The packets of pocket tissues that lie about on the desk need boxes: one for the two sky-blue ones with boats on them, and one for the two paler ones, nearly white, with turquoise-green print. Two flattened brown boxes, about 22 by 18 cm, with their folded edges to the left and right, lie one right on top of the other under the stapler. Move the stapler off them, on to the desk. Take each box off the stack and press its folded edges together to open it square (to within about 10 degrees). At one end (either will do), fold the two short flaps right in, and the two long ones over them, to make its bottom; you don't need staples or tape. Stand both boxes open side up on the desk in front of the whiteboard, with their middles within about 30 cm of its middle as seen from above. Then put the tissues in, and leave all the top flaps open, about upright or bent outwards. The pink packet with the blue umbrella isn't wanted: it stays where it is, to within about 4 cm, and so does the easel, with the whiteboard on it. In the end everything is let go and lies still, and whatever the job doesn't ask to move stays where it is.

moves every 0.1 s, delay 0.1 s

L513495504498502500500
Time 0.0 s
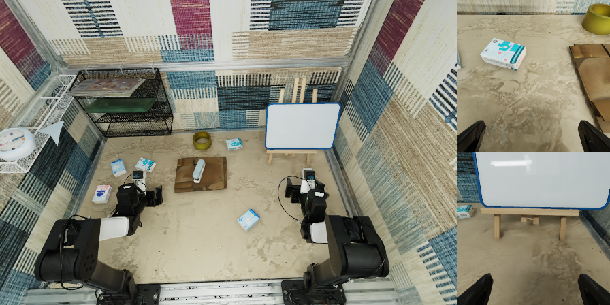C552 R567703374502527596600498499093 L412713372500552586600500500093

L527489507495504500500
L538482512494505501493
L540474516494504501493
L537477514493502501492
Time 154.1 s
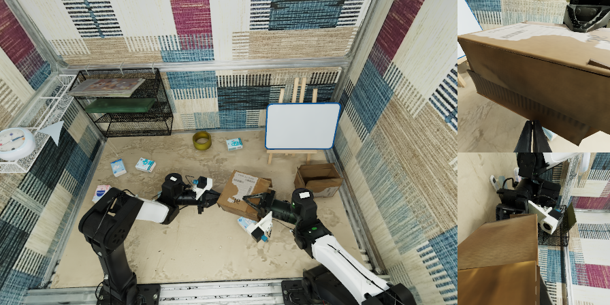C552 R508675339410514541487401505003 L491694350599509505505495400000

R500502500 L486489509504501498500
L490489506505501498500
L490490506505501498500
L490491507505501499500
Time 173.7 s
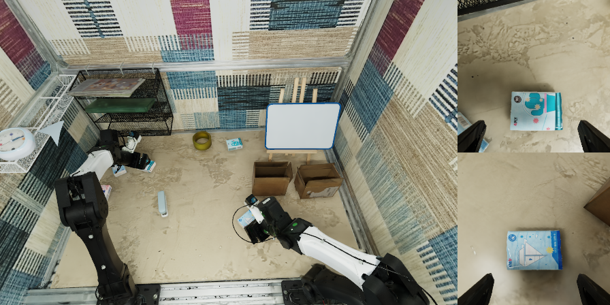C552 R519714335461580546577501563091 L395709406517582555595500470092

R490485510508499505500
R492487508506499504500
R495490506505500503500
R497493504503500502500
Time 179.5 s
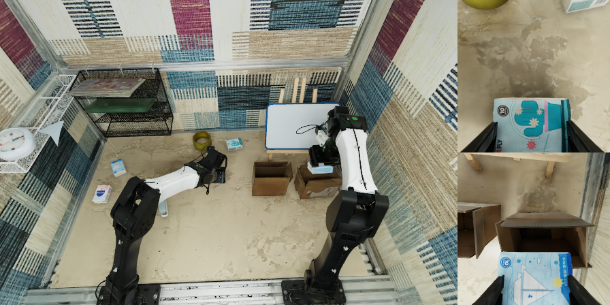C552 R581680372500599515600499505063 L480717389505582557600496495063

R502497494497500498490 L495520506501493504490
R501494494 L492514507502494504490
R501495493 L492508506502495503490
R500495493 L492508503501496503490
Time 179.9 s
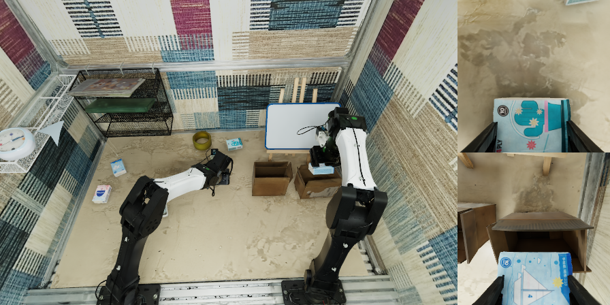C552 R582681373501599514600499504063 L482721390503582557600497499063

R500495494 L492508502500497504531
R500497494 L492508501500497504531
R500499495 L492507501500497504526
R500500497 L492504501501497503500
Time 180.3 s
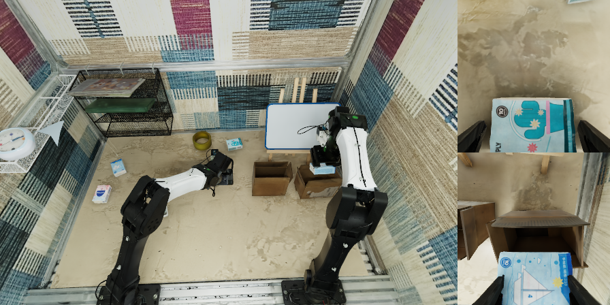C552 R582680372502599513600498504063 L482723390502582557600498500092

L493498502502497503500
L494497502501498502500
L495498501
L497498500
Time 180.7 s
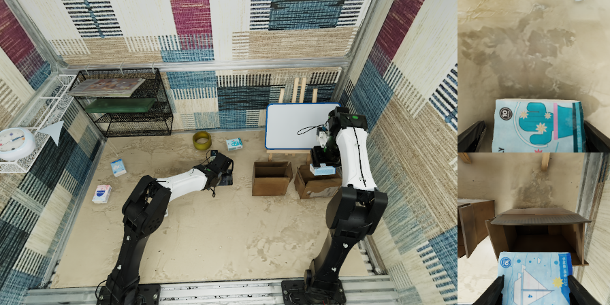C552 R582680371502599512600498504063 L481724391499582558600500501092

L498484496
L499469493
L499456492
L497446491502500498500
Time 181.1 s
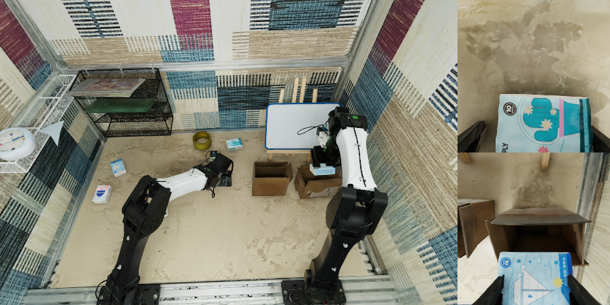C552 R582680371502599512600498504063 L479724389497583555600503502092

L496443491504500497500
L495451490504501497500
L496466491502501498500
L494479489
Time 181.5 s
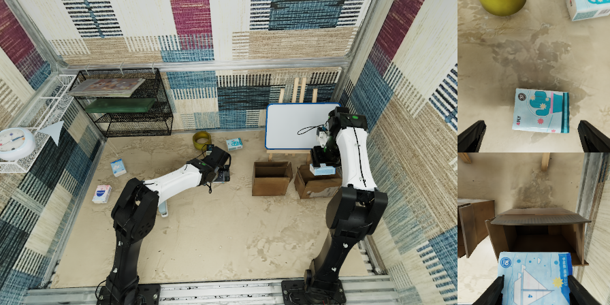C552 R582680371502599512600498504063 L478710388498581558600501503092

L492486488
L491487488
L492483490
L493481492
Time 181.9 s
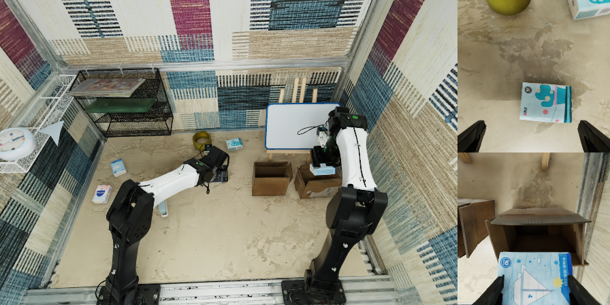C552 R582680371502599512600498504063 L476709385497582557600502503092

L493482492
L493483492
L494485492
L496487494
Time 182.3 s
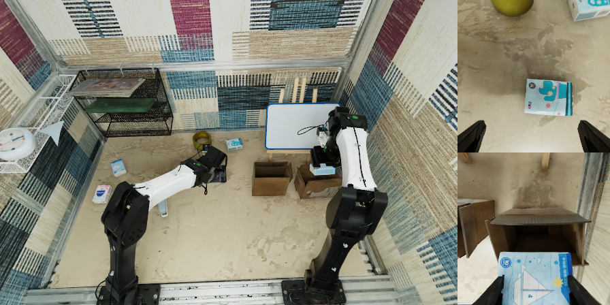C552 R582680371502599512600498504063 L474706384497582557600501503092

L497489496
L498490496
L498490496
L498490496
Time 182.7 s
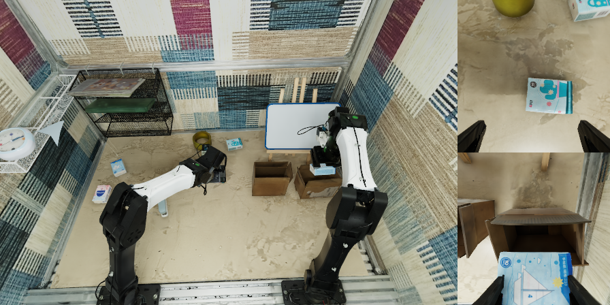C552 R582680371502599512600498504063 L474706383497582557600501503092

L499490498
L500493499
L501498499
L502502499
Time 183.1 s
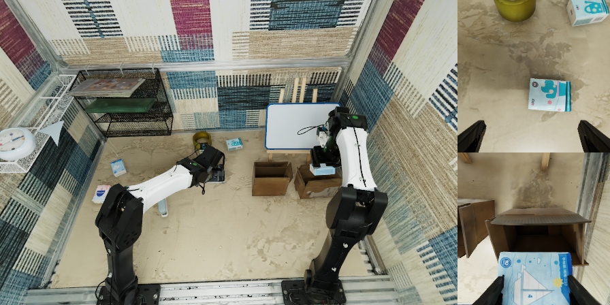C552 R582680371502599512600498504063 L473702383498581558600500502093

L501503499
L501502499
L500502499
hold
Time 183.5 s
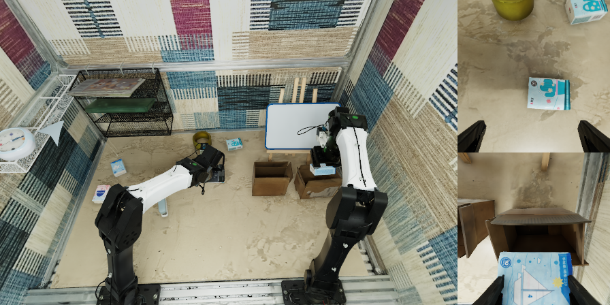C552 R582680371502599512600498504063 L473703382499582558600500501092

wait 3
R503499505501499500490 L490493500500498500500
R506499510502497499490 L479486500
R505499510502497499490 L466486502500496500500
R505499510 L458488505500494500500
R504509509499500500490 L457494507499494500500
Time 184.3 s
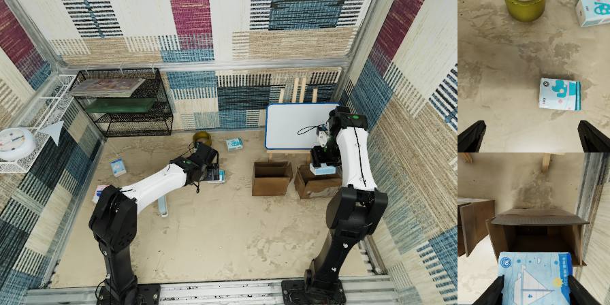C552 R582680371502599513600497506063 L466700383497582557600500505092

R504519509496500501490 L458500506498495500500
R504526512495500501490 L460502505498496500500
R505533514494500501490 L460500505499496499500
R505540515495501501490 L462497508500496499496
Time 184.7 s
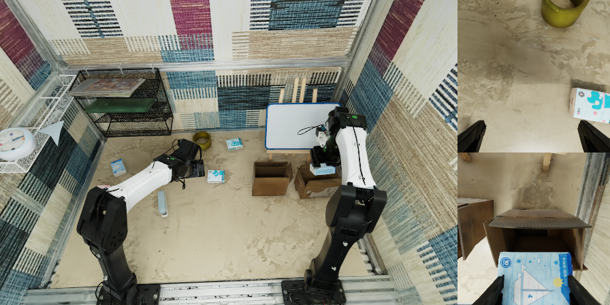C552 R583682373502599511600498507063 L451701385492583555599501513093

R505546514496501501490 L462495510501496498500
R504551511496501501490 L463495511501496498500
R504553510496501501490 L463497510501497499500
R504550509 L463497510501497499500
